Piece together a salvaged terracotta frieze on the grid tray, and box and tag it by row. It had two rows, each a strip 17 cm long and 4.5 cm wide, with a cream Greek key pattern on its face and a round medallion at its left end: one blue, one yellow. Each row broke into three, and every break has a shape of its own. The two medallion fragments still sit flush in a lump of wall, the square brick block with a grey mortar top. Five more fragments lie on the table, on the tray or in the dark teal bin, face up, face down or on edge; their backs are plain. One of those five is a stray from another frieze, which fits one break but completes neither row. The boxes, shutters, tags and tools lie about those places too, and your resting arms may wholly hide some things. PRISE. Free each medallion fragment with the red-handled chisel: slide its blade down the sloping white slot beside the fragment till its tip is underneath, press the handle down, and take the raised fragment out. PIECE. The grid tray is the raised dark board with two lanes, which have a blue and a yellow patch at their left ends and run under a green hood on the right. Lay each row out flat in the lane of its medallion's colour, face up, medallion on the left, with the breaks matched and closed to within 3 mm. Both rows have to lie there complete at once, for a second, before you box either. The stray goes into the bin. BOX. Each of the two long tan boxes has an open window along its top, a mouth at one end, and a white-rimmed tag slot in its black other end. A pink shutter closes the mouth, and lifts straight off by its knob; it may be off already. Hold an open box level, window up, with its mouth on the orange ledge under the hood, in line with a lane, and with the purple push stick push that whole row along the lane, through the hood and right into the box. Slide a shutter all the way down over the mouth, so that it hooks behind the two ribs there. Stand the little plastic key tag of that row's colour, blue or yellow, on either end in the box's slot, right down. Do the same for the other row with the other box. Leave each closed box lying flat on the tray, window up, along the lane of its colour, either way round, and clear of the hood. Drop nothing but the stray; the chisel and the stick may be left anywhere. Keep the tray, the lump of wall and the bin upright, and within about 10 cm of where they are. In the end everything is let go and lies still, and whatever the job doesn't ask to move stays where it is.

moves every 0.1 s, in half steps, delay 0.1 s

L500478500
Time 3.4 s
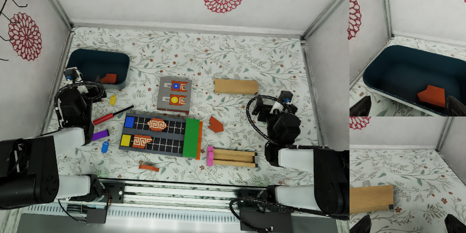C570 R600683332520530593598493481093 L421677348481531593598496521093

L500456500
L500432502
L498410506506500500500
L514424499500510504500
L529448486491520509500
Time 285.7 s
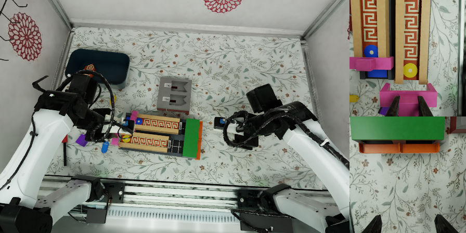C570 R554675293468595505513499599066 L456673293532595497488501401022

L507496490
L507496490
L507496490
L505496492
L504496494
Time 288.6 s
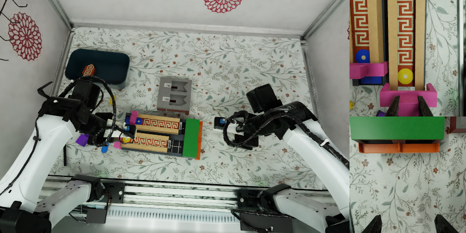C570 R554675293468595505513499599066 L457676291534594497487502401022

L496550504
L494542502
L496518506
L496512506
L494512504
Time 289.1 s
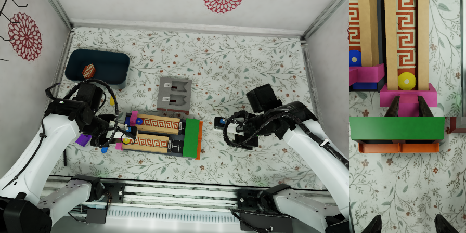C570 R554675293468595505513499599066 L457681291534594495487500401022

L494512504
L494510504
L494510504
L494508502
L496506502
L496504502
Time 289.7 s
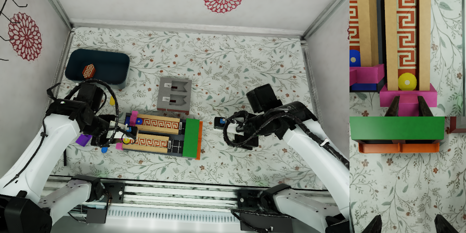C570 R554675293468595505513499599066 L457682292534594495487500401022

L496502502
L496502502
L496502502
L496502502
L496502502
L496502502
L496502502500500502517
L496502502500500502517
L498502500500502500514
L504496498
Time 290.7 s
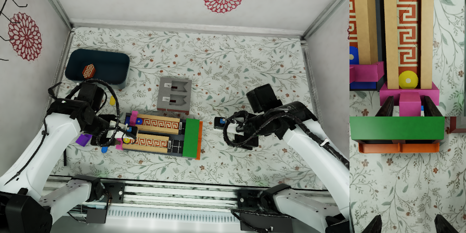C570 R554675293468595505513499599066 L456683292531595495486499401038

L506494498
L506494498
L506494498
L506494498
L506482498
L506470500
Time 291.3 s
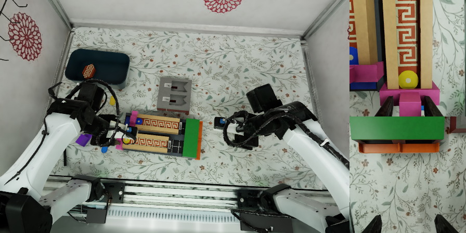C570 R554675293468595505513499599066 L456683292532595495485499401038

L504458500
L504450500
L499452508502488496500
L493456516502476496500
L488472531502462494500
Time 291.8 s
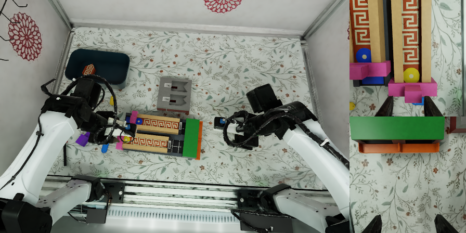C570 R554675293468595505513499599066 L456677294533594497487501401038

L487484541503454492500
L487496549505448490500
L488502555507446490500
L488510559507444488500
L488518559507444488500
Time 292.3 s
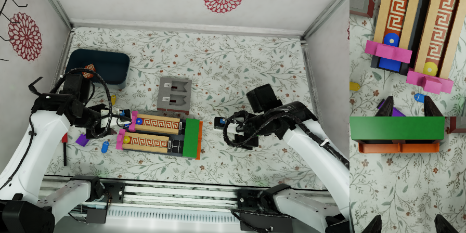C570 R554675293468595505513499599066 L452676301535593509517503401038

L488520561509444487500
L488522565509444487500
L486522567509442487500
L485522571511442489500
L483522573511442489500
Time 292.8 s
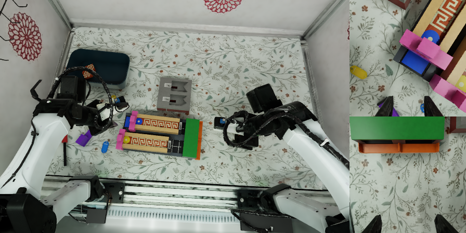C570 R554675293468595505513499599066 L450680308535591522544504410038

L479522574511440491500
L475522576511440491500
L471522576512438493500
L473522578514440493500
L473520578514440495500
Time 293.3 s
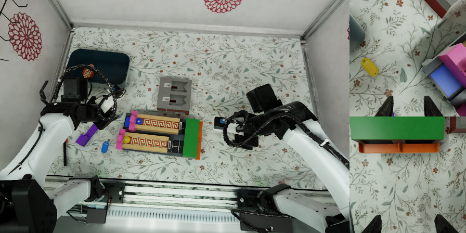C570 R554675293468595505513499599066 L448687319531589535572502431038

L473518578516440495500
L473518578516440495500
L473518574516442495500
L477518572516444495500
L476516568518448495500
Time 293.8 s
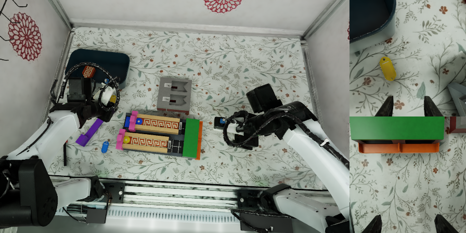C570 R554675293468595505513499599066 L444692327521587544589501455038

L478514566518452495500
L480514559518456497500
L482510555516462497500
L487504545516470499500
L487500541514476499500
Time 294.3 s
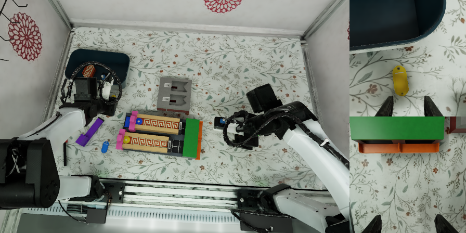C570 R554675293468595505513499599066 L441698334512585551598499478038

L488500537514478501500
L490504535512480501500
L492502529512484501500
L492502529512486501500
L492502527512486501500
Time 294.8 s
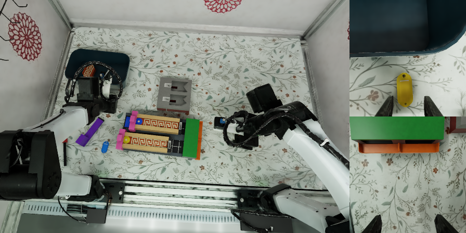C570 R554675293468595505513499599066 L440700337509584553599499485038

L492504527510486501500
L493500522510488501500
L495496520510490503500
L495494520510492503500
L495494518510494503500
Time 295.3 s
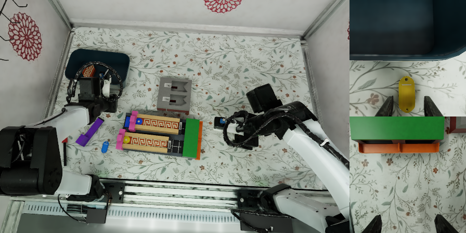C570 R554675293468595505513499599066 L440701338508584554599498488038

L495494516510494503500
L495496514508494501500
L497496510506496502500
L499496508
hold
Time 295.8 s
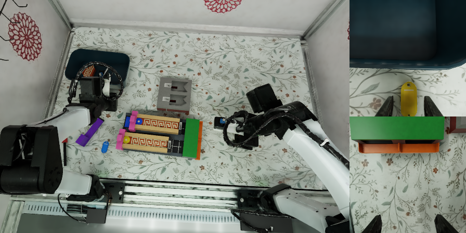C570 R554675293468595505513499599066 L439701340505582557600500491038

hold
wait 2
L500508498
L502514498
L502520496
L502522496
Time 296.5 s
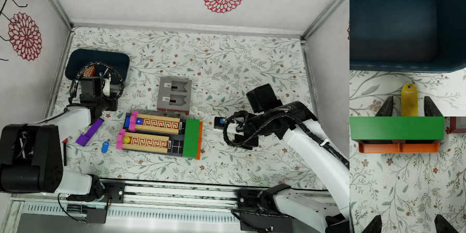C570 R554675293468595505513499599066 L439702340505582557600500491038

L502520498
L502518502500502500500
L500512502
L500506502
L502506496
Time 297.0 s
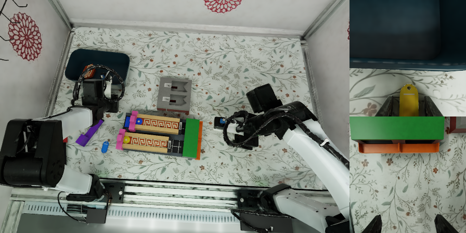C570 R554675293468595505513499599066 L440705340505582558600500491038

L502506496
L500506496
L500506496
L500506494498502500491
L500506494498502500491
L499506492498502500488
L499506492498502500492
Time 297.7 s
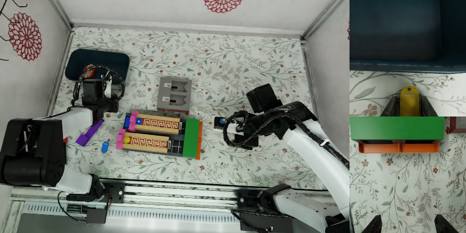C570 R554675293468595505513499599066 L439705340504581558600501491026

L501506492496502500490
L501506490496502500493
L501506490496502500487
L499506490496500500487
L501506490496502500488
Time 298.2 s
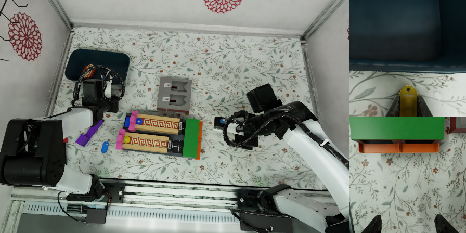C570 R554675293468595505513499599066 L439705340504581558600501491021

L501506490
L499506490
L501506490
L499498484
L497490478496498498490
L496482472
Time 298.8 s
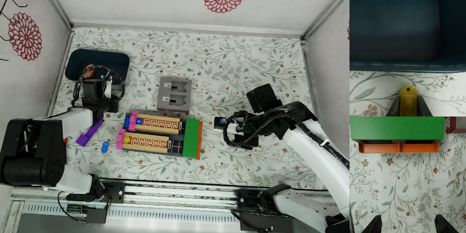C570 R554675293468595505513499599066 L440705340505581558600501490021

L496474474
L495476484
L496476498
L497476508506498500490
L497476512508498499490
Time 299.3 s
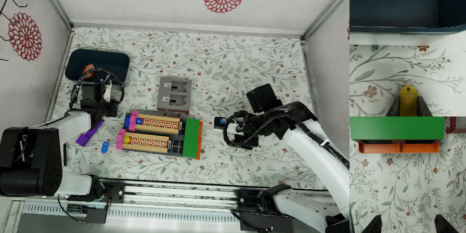C570 R554675293468595505513499599066 L439704335505584554599501490021

L497476512508498499490
L497476512508498499490
L497476514508498499490
L497480514508498499490
L497486512506498500490
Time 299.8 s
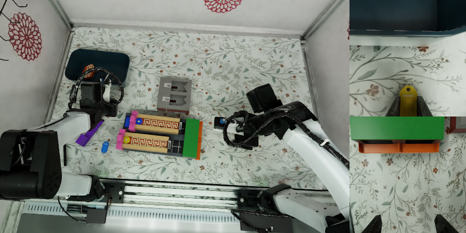C570 R554675293468595505513499599066 L439703335505583555600501490021

L499490512
L499490510
L501490512
L501492510
L501492510
L500494506
L500496506
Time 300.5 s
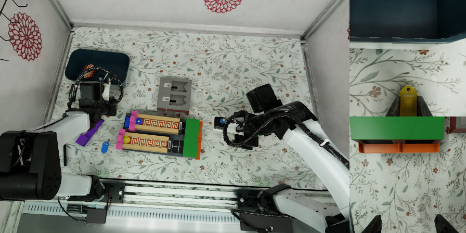C570 R554675293468595505513499599066 L439702335505583556600501490021

L500496504
L500498504
hold
hold
hold
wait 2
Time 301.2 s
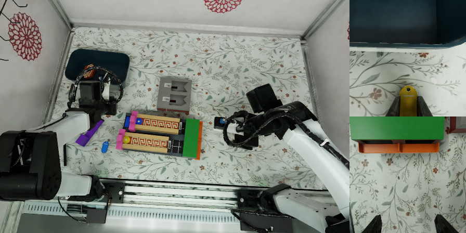C570 R554675293468595505513499599066 L439701336505582557600501491021

L505492492500516500490
L509484483500530500490
L512480475498542500490
L518488465496552502490
L523502458492556503490
L525508456492560503490
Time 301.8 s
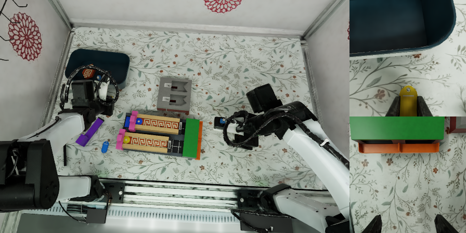C570 R554675293468595505513499599066 L439697335514580558597501476021

L527512454492560501490
L527508454494562500490
L529510456494562500490
L529514456494562498490
L529522458494556498490
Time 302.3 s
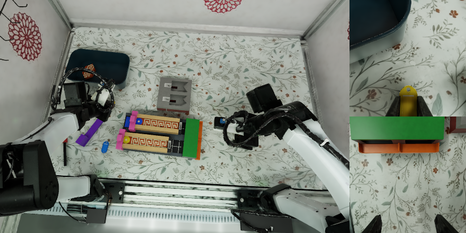C570 R554675293468595505513499599066 L441697331529581551585502447021

L527534456492550497490
L525542458490540497490
L521542461490532495490
L518536469492522495490
L516532471490516495490
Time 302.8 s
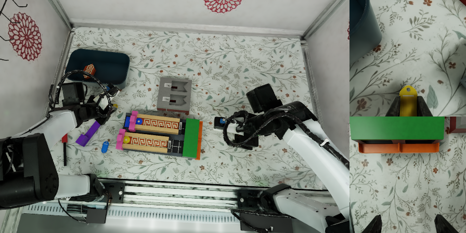C570 R554675293468595505513499599066 L443700328539581544571504429021

L514532473490512495490
L514532473490510495490
L514530475490508495490
L512526475492508495490
L514524473490506493490
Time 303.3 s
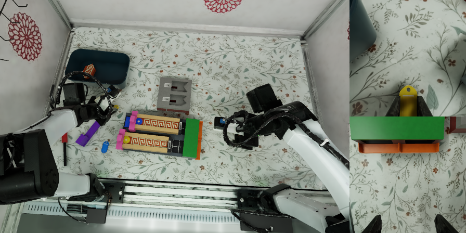C570 R554675293468595505513499599066 L443701328539581543569505428021

L514524473490506493490
L514526471490506493490
L514526471490506493490
L512524473490506495518
L507514482492504497518
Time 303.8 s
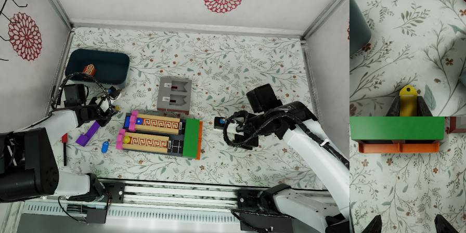C570 R554675293468595505513499599066 L445703326542581540568501426024

L503506490496502498514
L501504492
L501504492
L500504494
L500494496
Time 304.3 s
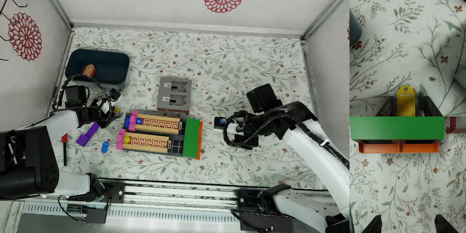C570 R554675293468595505513499599066 L445704325543582539567500426037

L500486498
L498476500
L498468506
L499456510499500508500
L501450516493502516500
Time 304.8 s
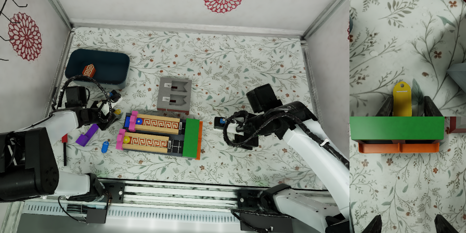C570 R554675293468595505513499599066 L446703322544583535567496426037

L499456518484502529500
L499470510476500538500
L494488500469496544500
L488504493463492546500
L481510489459490549500
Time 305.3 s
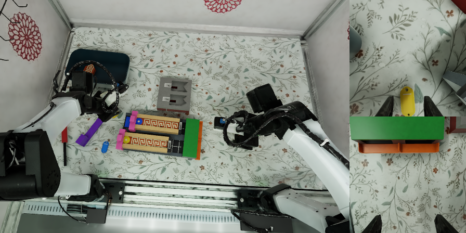C570 R554675293468595505513499599066 L448697326530592523563499422037

L479508489461490549500
L477502489463490550500
L479500489463492550500
L479500489463492550500
L477498487463492552500
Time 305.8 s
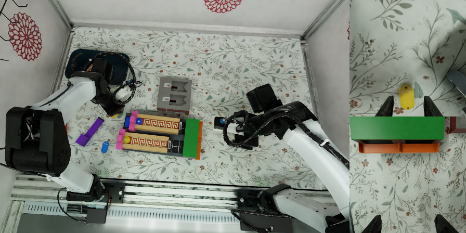C570 R554675293468595505513499599066 L448699326509600503564497423037

L477498483463492552500
L477496483463494552500
L477498481465494548500
L475500482469496546500
L475496480476496538500
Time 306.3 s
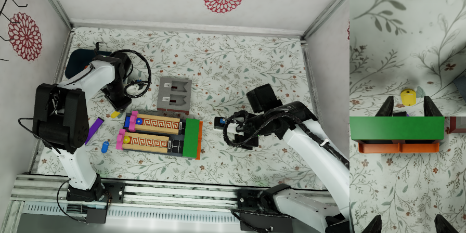C570 R554675293468595505513499599066 L448702327484597482565496424037

L477490479486498529500
L479486483491498523500
L483484489495498518500
L486486493497500516500
L488488495497500514500
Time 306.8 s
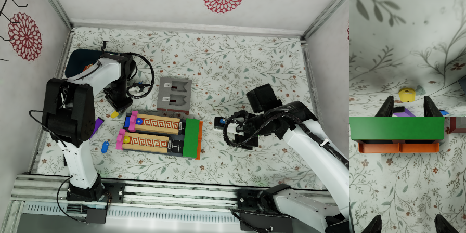C570 R554675293468595505513499599066 L447702326478594476566497425037

L490490495499500512500
L492494495499500508500
L494498496
hold
hold
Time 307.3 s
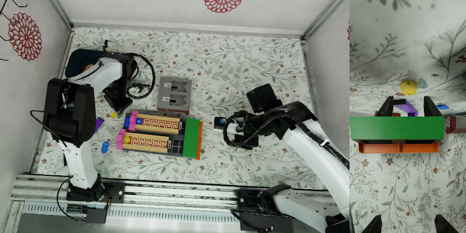C570 R554675293468595505513499599066 L445700325472593475566500425037

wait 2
L500512500500496498500
L498522500500494498500
L496532498498492500500
L498538498500490500500
L500532498500492498500
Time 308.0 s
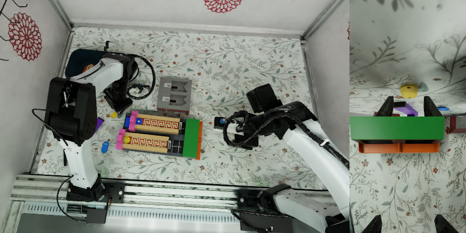C570 R554675293468595505513499599066 L445703325471592473567500426037

L500522498502494498500
L500512500
L500510500
L500508498
L498508498
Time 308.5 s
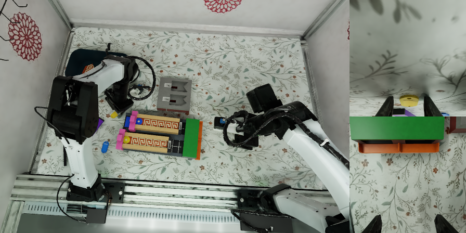C570 R554675293468595505513499599066 L445705325471592474568500427037

L498506496500498496492
L498506496500498496492
L496506498500498498488
L498506498502498498492
L498506498502498498489
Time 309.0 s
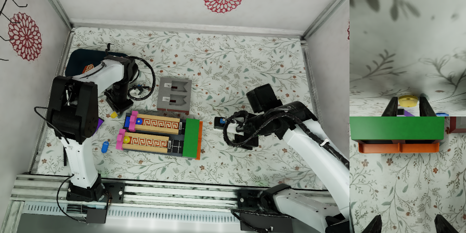C570 R554675293468595505513499599066 L445705324472592473569500428023

L498506500502498498493
L498506500500498498487
L498506500500498498487
L498506500500500498488
L498506500
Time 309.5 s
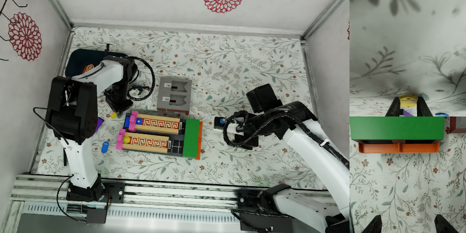C570 R554675293468595505513499599066 L445705324473592473569500428021

L498506500
L498506500
L498496500
L498486500
L498476500
L498466500
L498468500
L500468500
L502468502
L502468504
L502468504
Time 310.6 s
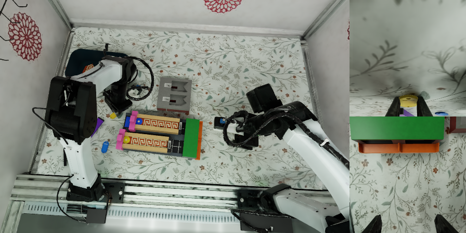C570 R554675293468595505513499599066 L444704323473592472570499429021

L502470506
L502476506
L502488502
hold
hold
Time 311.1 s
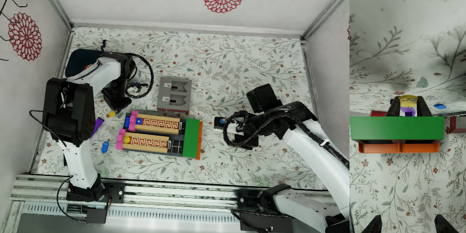C570 R554675293468595505513499599066 L445700324473593473570499428021

L502504500
L502504500
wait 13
L515470491503504490490
L531438480507510480490
L544398469512516467490
L554368460516520461490
L555370454513522457490
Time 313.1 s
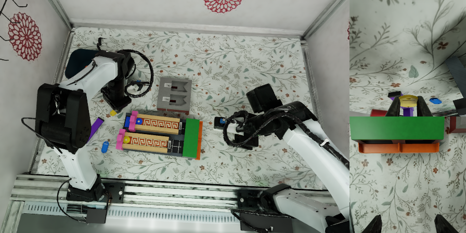C570 R554675293468595505513499599066 L449689323484597482565497424021

L557386448507524457490
L557420448505524456490
L561440452507524455490
L563452454511524453490
L565462454511524451490
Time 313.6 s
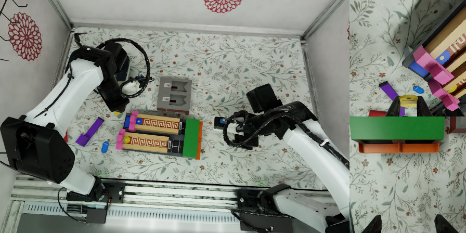C570 R554675293468595505513499599066 L459673314507599489553487416021

L568466462515524449490
L570466467517524447490
L572464471519526447490
L574462473521526447490
L576462473520526445490
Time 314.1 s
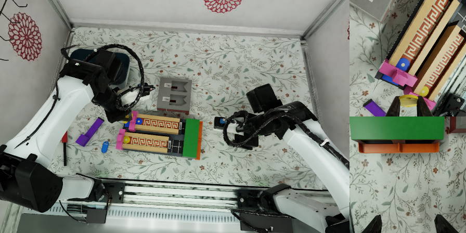C570 R554675293468595505513499599066 L468668306532594492537480409021

L576460471520524445490
L576458471522524442490
L576454473522524442490
L576454473522526442490
L577452475524526442490
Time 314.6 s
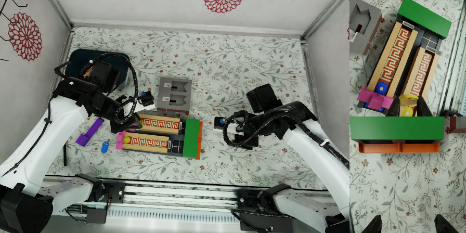C570 R554675293468595505513499599066 L479663298556582495520480404021

L574462473524526442490
L574468473524524440490
L569484478522522444490
L565494484523522446490
L559500490521518453490
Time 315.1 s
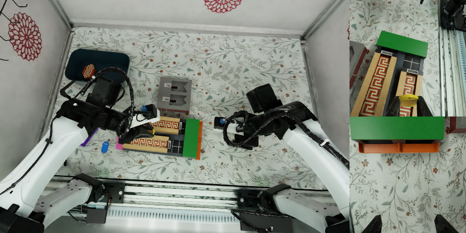C570 R554675293468595505513499599066 L488664291574567493505484401021

L554500495521516455490
L550496497521514457490
L548494499521514459490
L544490499519512461490
L540486501520512465490
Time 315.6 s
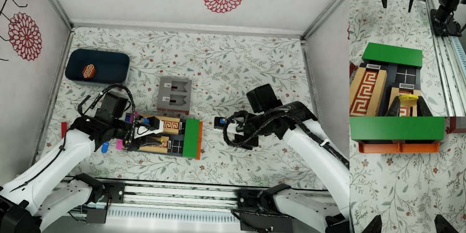C570 R554675293468595505513499599066 L495672287584553490495489401021

L532480504516510471490
L528480504514508475490
L524486502513508477490
L522494499509508479490
L518490499507506482490
